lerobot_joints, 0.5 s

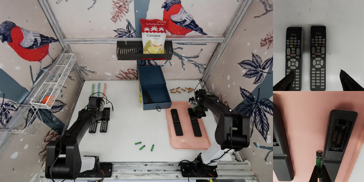R joints -6 97 67 -56 0 -9, 309 -338 68, 5 0 -100, 4 -100 0, 9. L joints -1 75 47 -34 0 -1, 311 296 101, 46 0 -89, 0 -100 0, 80. Camera -116 53 880, 64 1 -77, 0 -100 -1
{"right_j1.pos": -5.6, "right_j2.pos": 97.2, "right_j3.pos": 67.2, "right_j4.pos": -56.0, "right_j5.pos": 0.3, "right_j6.pos": -8.7, "right_grip.pos": 9, "left_j1.pos": -1.5, "left_j2.pos": 75.2, "left_j3.pos": 47.3, "left_j4.pos": -33.8, "left_j5.pos": 0.2, "left_j6.pos": -1.2, "left_grip.pos": 83}

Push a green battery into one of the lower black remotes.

{"right_j1.pos": -8.8, "right_j2.pos": 102.2, "right_j3.pos": 72.5, "right_j4.pos": -57.9, "right_j5.pos": 0.0, "right_j6.pos": -8.0, "right_grip.pos": 0, "left_j1.pos": -1.5, "left_j2.pos": 74.8, "left_j3.pos": 48.7, "left_j4.pos": -36.1, "left_j5.pos": 0.2, "left_j6.pos": -1.2, "left_grip.pos": 83}
